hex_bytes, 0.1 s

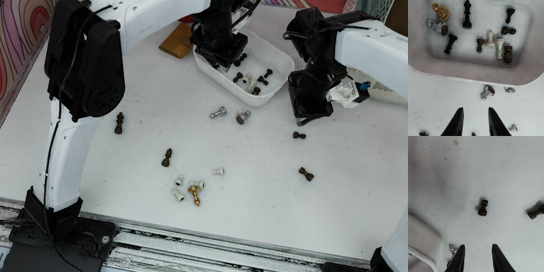R 210 632 407, -1 100 2, 7 3 -100, 31. L 40 589 512, 11 98 13, 83 -2 -56, 31. Camera 717, 0 87 49, 100 -1 0

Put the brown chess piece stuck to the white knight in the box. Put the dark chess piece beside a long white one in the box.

80380E8137F780281FA537547F17EE8057F17BA97F
